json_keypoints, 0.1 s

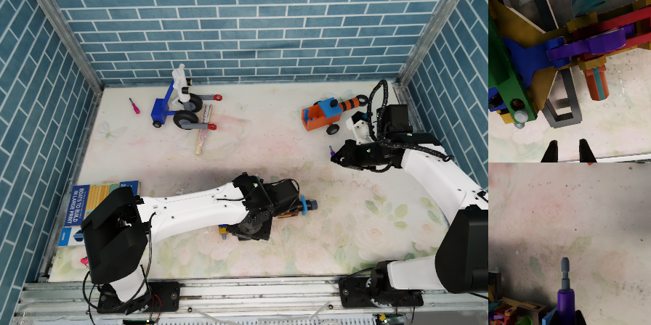R 325 -223 127, 38 48 -79, 8 -87 -49, 11. L 147 26 76, 11 5 -99, -20 -98 -7, 18. Camera -100 31 833, 51 0 -86, -2 -100 -1
{"right": {"points": [279.7, -280.2, 222.1, 324.3, -209.3, 134.8, 326.6, -236.2, 119.7]}, "left": {"points": [134.4, 20.1, 195.2, 143.4, 7.0, 74.7, 151.2, 44.5, 77.3]}}

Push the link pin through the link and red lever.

{"right": {"points": [279.4, -279.1, 227.9, 328.4, -211.0, 141.5, 330.6, -228.2, 131.5]}, "left": {"points": [129.3, 26.7, 195.3, 146.8, 9.4, 76.3, 148.9, 47.2, 77.2]}}
